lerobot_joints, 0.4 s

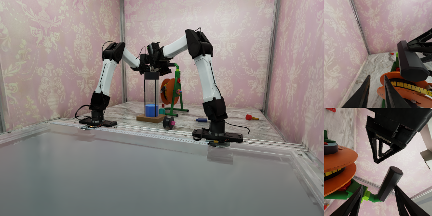R joints 59 109 94 -10 67 -85, 384 35 303, 97 -17 -16, 21 29 93, 65. L joints -9 113 88 14 73 23, 461 68 281, 13 -99 -7, -97 -11 -21, 29. Camera -796 -343 273, 92 33 -19, 34 -94 0
{"right_j1.pos": 59.1, "right_j2.pos": 109.0, "right_j3.pos": 93.9, "right_j4.pos": -9.6, "right_j5.pos": 66.8, "right_j6.pos": -85.3, "right_grip.pos": 70, "left_j1.pos": -8.7, "left_j2.pos": 113.3, "left_j3.pos": 88.1, "left_j4.pos": 14.2, "left_j5.pos": 73.3, "left_j6.pos": 23.3, "left_grip.pos": 31}

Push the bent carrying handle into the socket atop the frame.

{"right_j1.pos": 61.7, "right_j2.pos": 106.7, "right_j3.pos": 102.0, "right_j4.pos": -22.7, "right_j5.pos": 66.8, "right_j6.pos": -83.5, "right_grip.pos": 68, "left_j1.pos": -8.7, "left_j2.pos": 113.3, "left_j3.pos": 88.1, "left_j4.pos": 14.2, "left_j5.pos": 73.3, "left_j6.pos": 23.3, "left_grip.pos": 31}
